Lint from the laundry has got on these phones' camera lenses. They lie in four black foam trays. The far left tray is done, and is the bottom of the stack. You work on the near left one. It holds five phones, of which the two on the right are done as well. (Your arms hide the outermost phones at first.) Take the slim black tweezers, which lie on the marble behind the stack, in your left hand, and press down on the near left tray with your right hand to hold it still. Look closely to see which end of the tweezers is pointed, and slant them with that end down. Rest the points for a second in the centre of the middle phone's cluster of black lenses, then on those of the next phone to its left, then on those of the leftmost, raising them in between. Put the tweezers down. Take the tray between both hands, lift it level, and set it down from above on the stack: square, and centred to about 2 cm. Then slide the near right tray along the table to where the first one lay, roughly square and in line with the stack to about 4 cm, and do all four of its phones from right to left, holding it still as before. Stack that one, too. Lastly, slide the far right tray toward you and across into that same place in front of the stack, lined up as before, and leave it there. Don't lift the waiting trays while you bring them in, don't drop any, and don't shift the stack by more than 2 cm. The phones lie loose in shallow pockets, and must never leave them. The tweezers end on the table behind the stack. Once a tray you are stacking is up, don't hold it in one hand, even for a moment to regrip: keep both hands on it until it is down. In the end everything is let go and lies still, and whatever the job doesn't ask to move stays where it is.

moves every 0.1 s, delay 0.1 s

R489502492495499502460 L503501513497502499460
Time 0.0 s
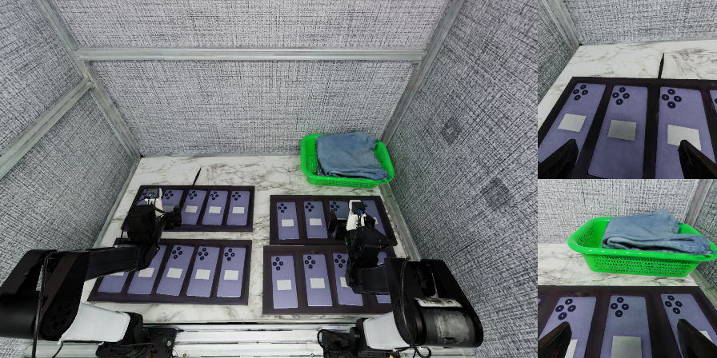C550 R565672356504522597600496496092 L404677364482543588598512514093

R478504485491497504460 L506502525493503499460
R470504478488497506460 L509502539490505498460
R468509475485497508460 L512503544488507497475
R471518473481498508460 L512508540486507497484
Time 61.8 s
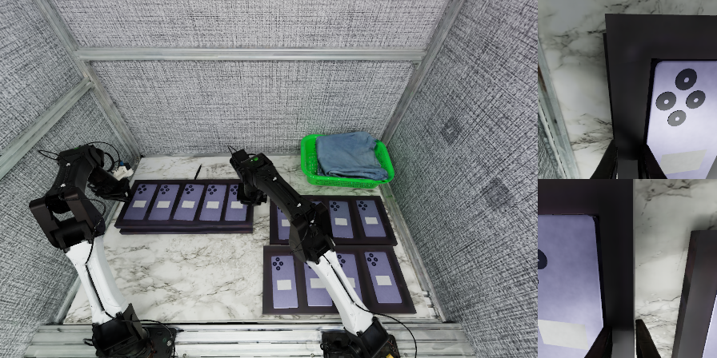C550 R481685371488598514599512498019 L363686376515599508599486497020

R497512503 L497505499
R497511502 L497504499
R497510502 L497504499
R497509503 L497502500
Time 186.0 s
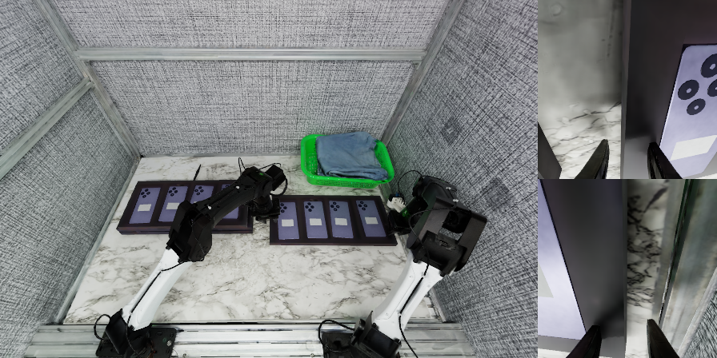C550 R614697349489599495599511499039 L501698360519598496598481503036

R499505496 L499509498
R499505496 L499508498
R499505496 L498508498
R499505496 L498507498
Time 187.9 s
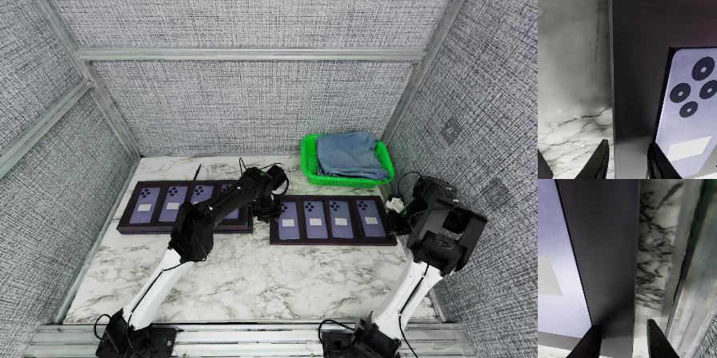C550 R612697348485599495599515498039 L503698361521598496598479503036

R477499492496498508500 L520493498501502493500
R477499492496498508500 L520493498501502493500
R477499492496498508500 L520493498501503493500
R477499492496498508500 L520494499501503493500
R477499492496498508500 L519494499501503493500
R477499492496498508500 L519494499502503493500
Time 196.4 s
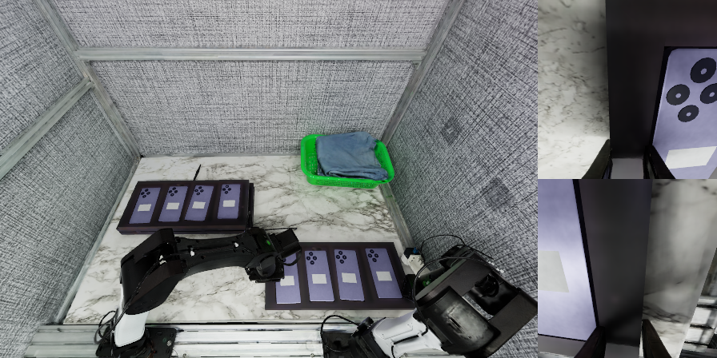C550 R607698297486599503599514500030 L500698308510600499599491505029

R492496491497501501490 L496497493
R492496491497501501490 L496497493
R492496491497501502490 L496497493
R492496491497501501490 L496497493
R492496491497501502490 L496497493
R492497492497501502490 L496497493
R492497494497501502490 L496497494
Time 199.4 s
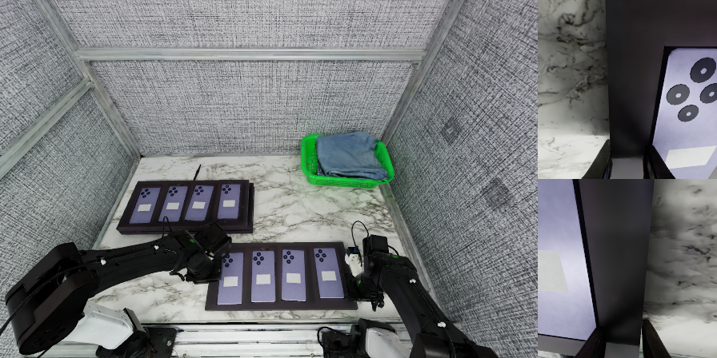C550 R561696296487599501599513501030 L453698307511599499599489505029

R458491520509501507490 L449499502502499507490
R462491520509501507490 L452500502502499507490
R458490520508501508490 L451499500502499507490
R454489521508500508490 L449500499501499507490
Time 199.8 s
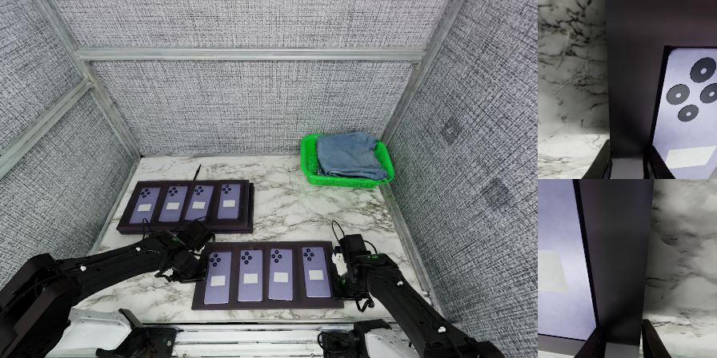C550 R551696297487599502599513501030 L444697307511599499599489505029

R458489521508500508490 L453500498501499507490
R454488521508501509490 L452500497500499507490
R450486522508500509490 L451500498500499507490
R454485523508500509490 L455500497500499506490
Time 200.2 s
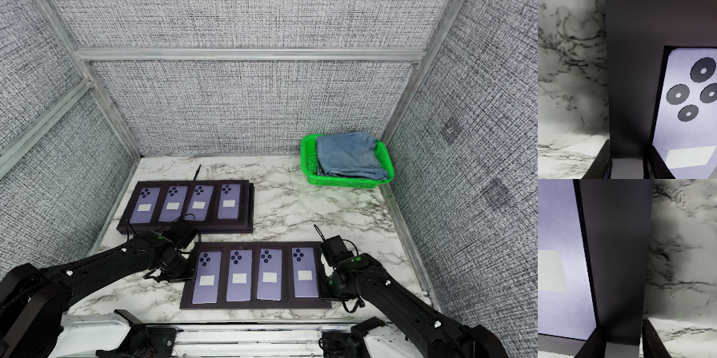C550 R542697296486599502599514501030 L434698308510599499599490505029

R450484523508500510490 L453500496500499506490
R446483523508500510490 L451500496500499506490
R451483522508500510490 L456500495500499506490
R448483521508500510490 L455500494500499506490
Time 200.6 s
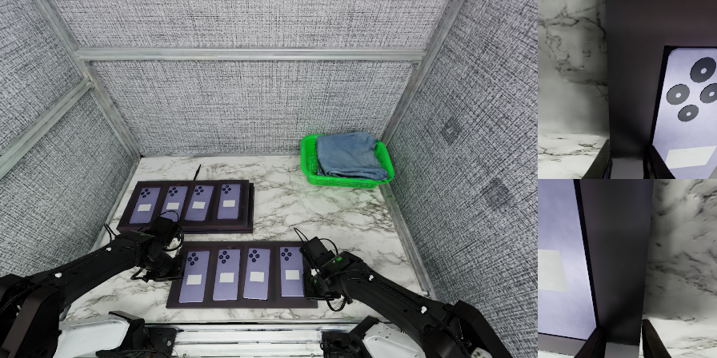C550 R531697297485599502599515501030 L424698308510599499599490505029

R444483520507500511490 L453500493499499507490
R449484521507500510490 L458500493499499506490
R446484520507500511490 L456500493499499506490
R441483519507501511490 L454499493499499506490
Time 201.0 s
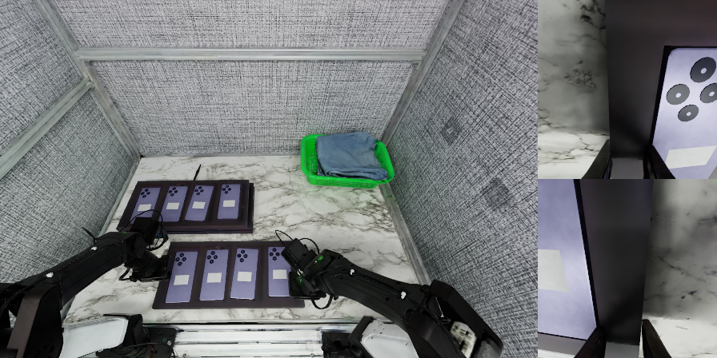C550 R522697297485599502599515501030 L414698308510599498599490505029

R447483518507501511490 L460499493499500506490
R444483518507501511490 L458499494499500506490
R440482518507501512490 L456499496499500506490
R444482519507501512490 L461498497499500506490
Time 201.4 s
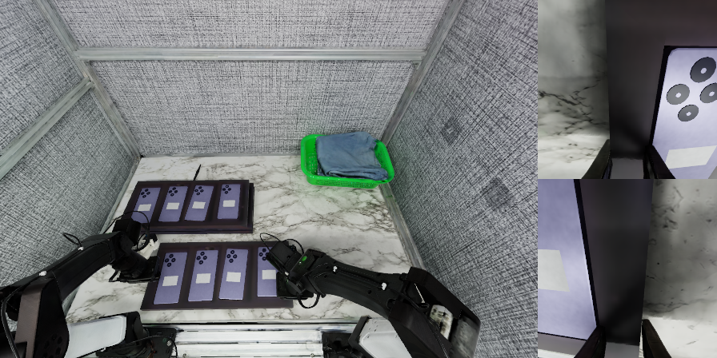C550 R512697297485599502599515502030 L405698307511599498599489506029

R440482519507502512490 L458497498499501506490
R436481518506502513490 L454496497498500506490
R441481518506502513490 L460496497498500506490
R438481517506502513490 L458496496498500506490
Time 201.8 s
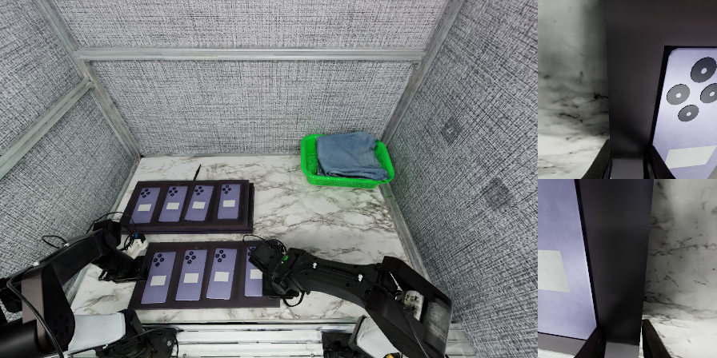C550 R502697297485599501599514502030 L395698307511599498599489506029

R435480516506502513490 L456496495498500505490
R440480516506502513490 L461496495498500505490
R439480516506502513490 L460496495498500505490
R437479514506502513490 L459496495498500505490
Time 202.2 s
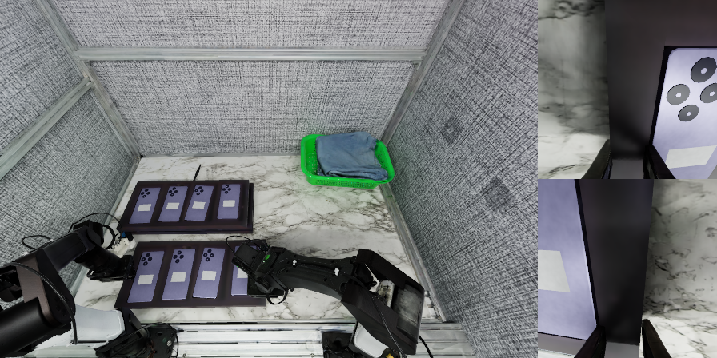C550 R493697298485599501599515502030 L385698308511599498599489506029

R433479515506501513490 L456496494498500505490
R435480514506501513490 L458495493498500505490
R444479513506501513490 L467495492498500505490
R450479512505502513490 L473496492497500504490
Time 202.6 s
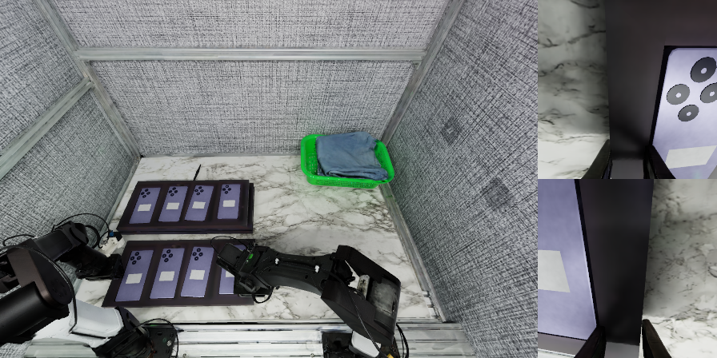C550 R483697298485599502599515502030 L375697308511599499599490506029

R459482511505502512490 L481497495498500504490
R466485510505502511490 L486498497500501503490
R471488509506502510490 L490498498502500502490
R474491508506502509490 L490498500503500502490
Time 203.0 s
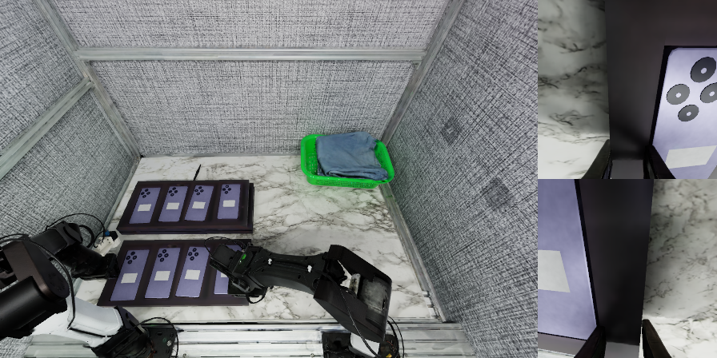C550 R480697298485599502599515501030 L372698309511599498599490505029

R478494508505502508490 L491499502504501502490
R481498507505502506490 L493500503504501501490
R484500506505502505490 L493500503504500501490
R484499506504502505490 L494500502504500501490
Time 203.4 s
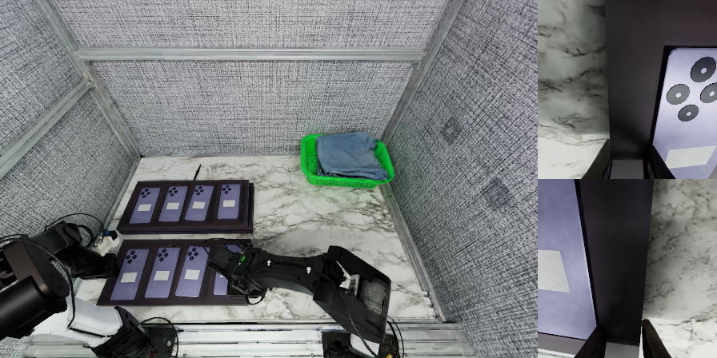C550 R479697298485599503599515501030 L372698309511599500599489504029

R487500506504502504490 L495501501504500500490
R490502505504502503490 L496502500504500500490
R491503505505502503490 L497502500505500499490
R493504505504502501490 L497503500504500499490
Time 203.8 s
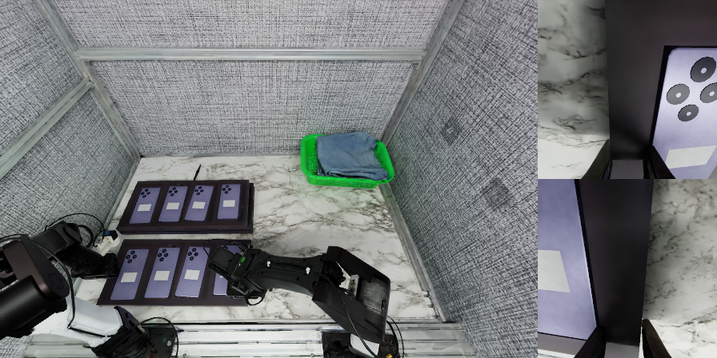C550 R479698298485599503599515500030 L372698310510599500599490504029

R496505505504502500490 L498504499504500499490
R496504505504502500490 L498503499504500499490
R495504505504502501490 L498503499504500499490
R495504505504502501490 L498503499504500499490
R495504505504502501490 L498503499504500499490
R495504505504502501490 L498503499504500499490
R495504505504502501490 L498503499504500499490
R495504505504502500490 L498503499504500499490
R496504505504502500490 L498503499504500499490
R495504505504502501490 L498503499503500499490
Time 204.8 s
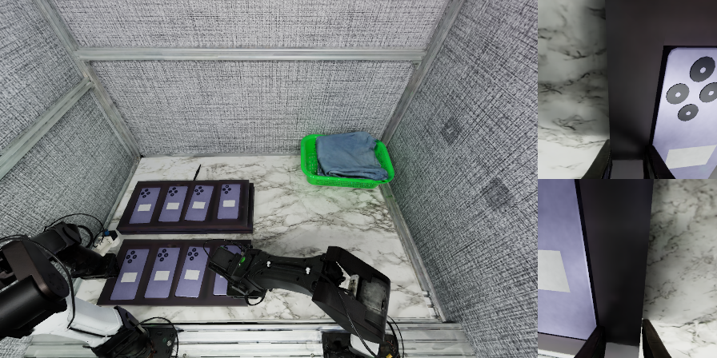C550 R479698298485599503599515500030 L372698310511599501599489504029

R494504505504502501490 L498503499503500499490
R495504505504502501490 L498503499503500499490
R489499506505500507505 L501500495500500495506
R484494507506499512500 L504498491498500492500
R483492508506499514500 L505497490497500491500
R483492507504498515500 L503496491498500489500
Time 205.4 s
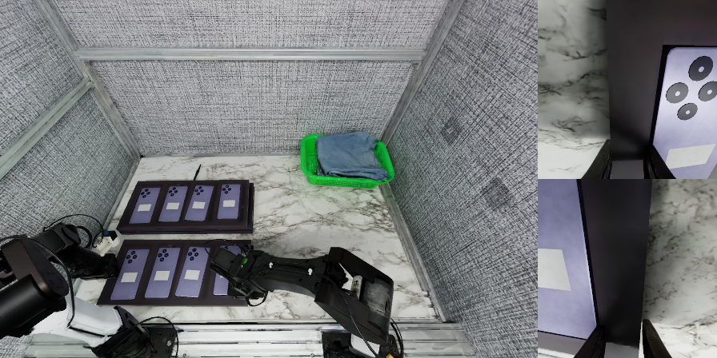C550 R479698298482598505598518500031 L372698310513599502599487504029

R484492505503498517500 L503496492498500486500
R484492506503498518500 L503496492498500485500
R483493506503497519500 L504496492498500485500
R482493505503497515514 L504496493498500489500
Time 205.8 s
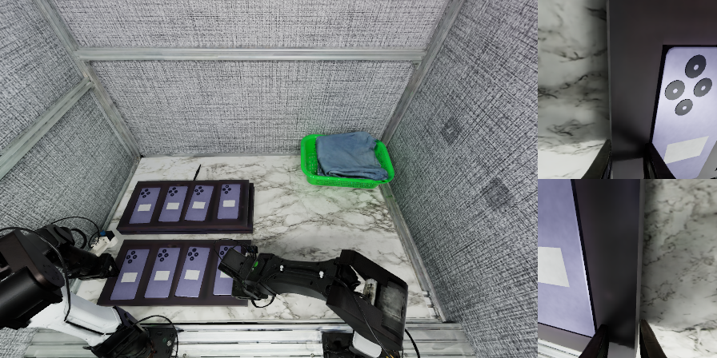C550 R480698298472596505596528499025 L371698310523597503597477504027

R500500500500500500500 L500500500500500500500
R500500500500500500494 L500500500500500500500
R496499502501500501486
R496499502501499501492 L501500498499499500514
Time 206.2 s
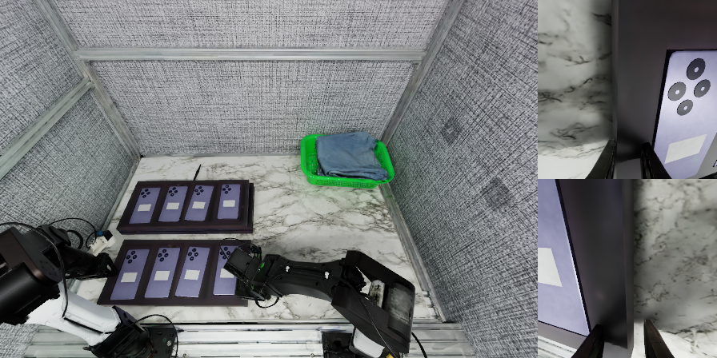C550 R481698298469595505595531497030 L371698310527596503596473504025

L501499498
L501499497499499499493
L505499493497499498486
R491496503503497503500 L506498489496499496492
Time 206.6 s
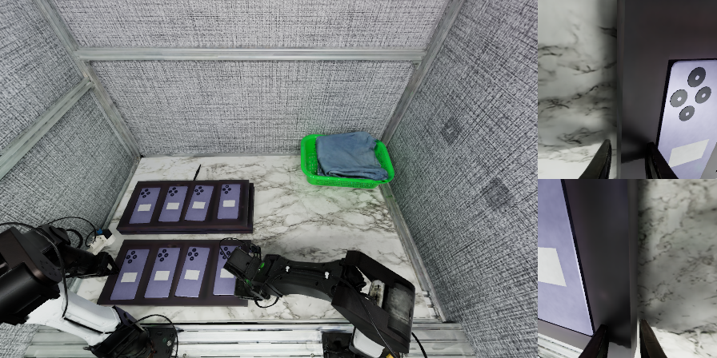C550 R481698298468595505595532497026 L370698312526596506596473503028

R485494505504495506500 L505498486495500496500
R481491506505494507500 L507498484494500495500
R480491507506494508500 L508497484493500495500
R480491506505495508500 L508498485494500495500
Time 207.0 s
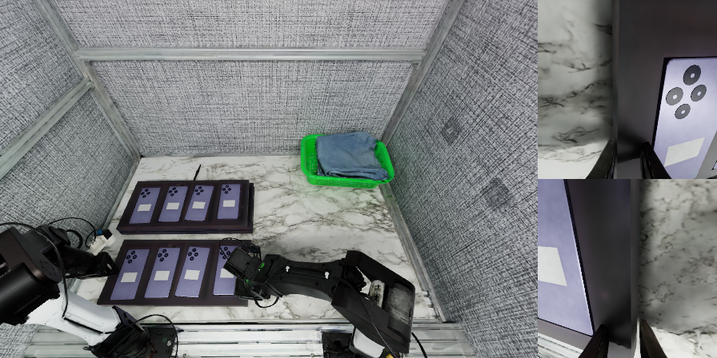C550 R480698298468595505595532498026 L371698311528596506596472504024

R481492507504496508500 L507498487494500496500
R484491507504497506508 L505498487494501497509
R486491507504497505508 L503497488495501498509
R489489506504497504510 L500495488495501499510
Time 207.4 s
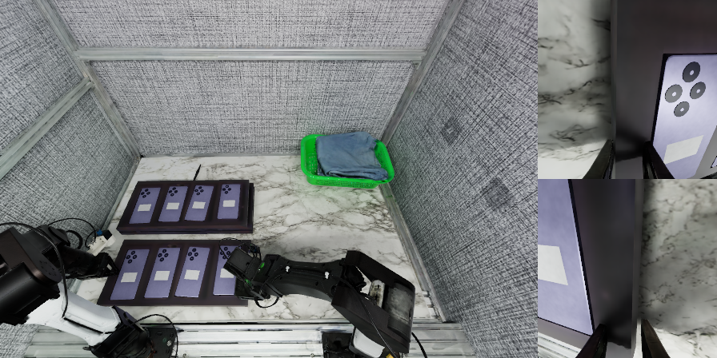C550 R481698298469595505595531500031 L371698311528596505596472504030

R490487507504498504506 L497493489495501500505
R489483507504498504500 L497491489495501501500
R488481506503498503500 L498490490495501502500
R487481507504498504500 L500492490496501501500
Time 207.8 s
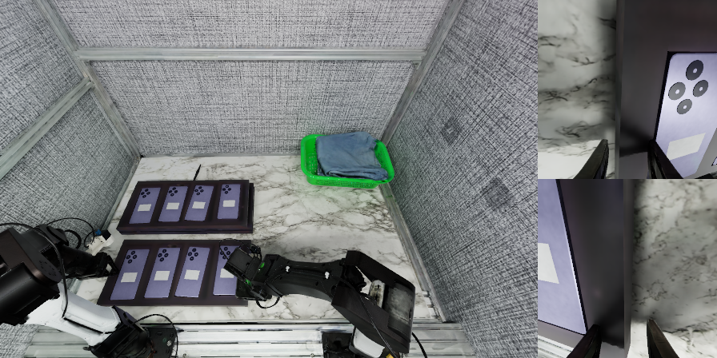C550 R482698297471596504596529500038 L370697311527596504596473505037

R485481508505498505500 L500492491496500501500
R482482510505498507500 L501492491497500501500
R480482511506498508500 L501492491497500500500
R479482511506498509500 L501492492497500500500
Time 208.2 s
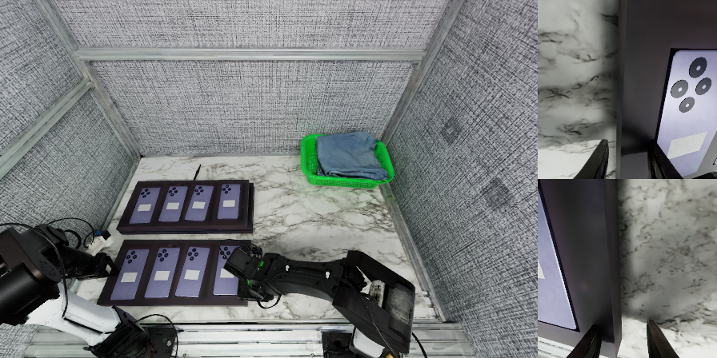C550 R484698296475597502597525500038 L370697310526596504596473505037

R478482511506498509500 L501493491497500500500
R480483511506498509500 L501493493
R483486509505499507500 L500495495
R490492506503499505500 L500497497
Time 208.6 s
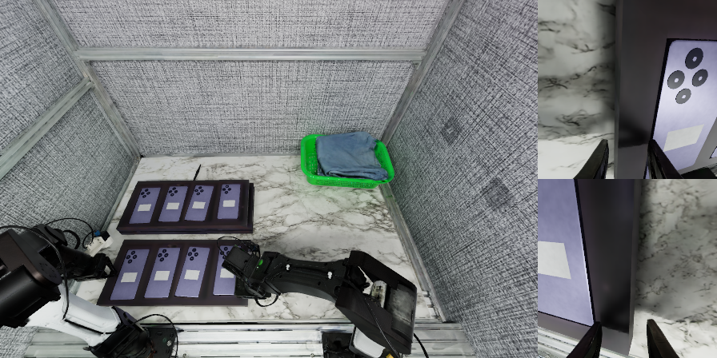C550 R481695298471596505596529502038 L370696309526597502596474505037

R495497503
hold
hold
hold
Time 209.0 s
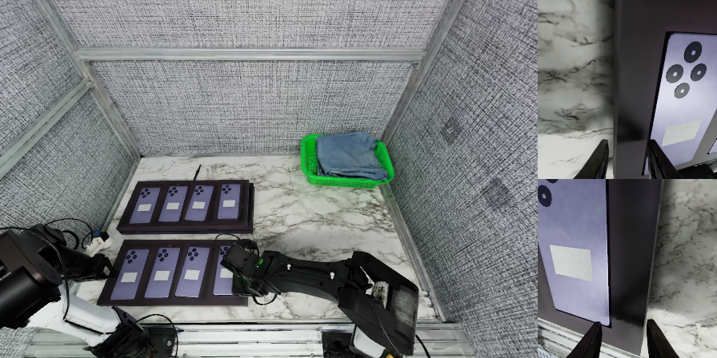C550 R479693299468594507595532503038 L370695308526596501596474506037

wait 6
R501501498
R501501498
hold
hold
hold
R501490499 L499487501500500501540
R501479499 L499473501500500501540
R501469500500501493540 L499461500502501509536
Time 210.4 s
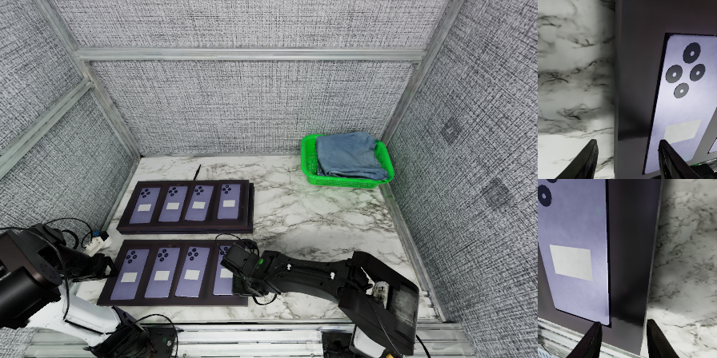C550 R479693299468595507595532503038 L370694308526597501597474505067

R500463501500501488540 L502456498502502515516
R503465500499502481534 L506458494501502518508
R511476496498503475514 L506463493500502519500
R520493493497503473507 L504480492497499512500
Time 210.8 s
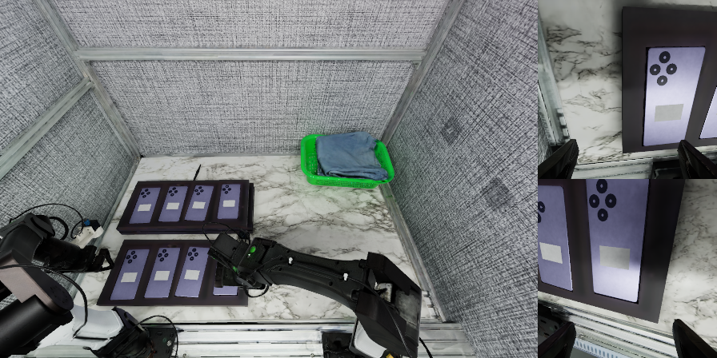C550 R474678301471595509596529504088 L368679310508599509600492500092

R524502492497503475500 L502494492496498505500
R525504493498503479500 L501504493495497501500
R519501496498503482500 L501506496496498499500
R514499497499502485500 L502506497497498499500
